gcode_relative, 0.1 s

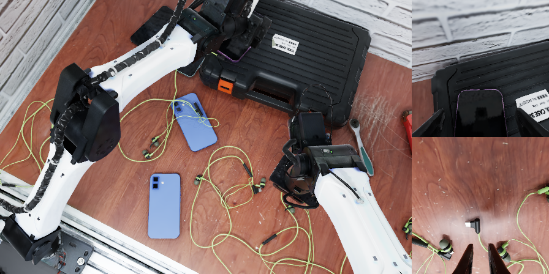R 336 -130 40, 3 -2 -100, -17 -99 1, 21. L 655 107 128, 79 -21 -58, -25 -97 1, 85. Camera 149 1 758, 28 12 -95, 42 -91 1

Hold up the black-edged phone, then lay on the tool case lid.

T1 G91 G1 X0.0 Y0.0 Z0.0 A0.0 B0.0 C0.0 S21.0
T2 G91 G1 X-2.1 Y1.9 Z28.6 A0.2 B0.2 C-0.1 S84.9
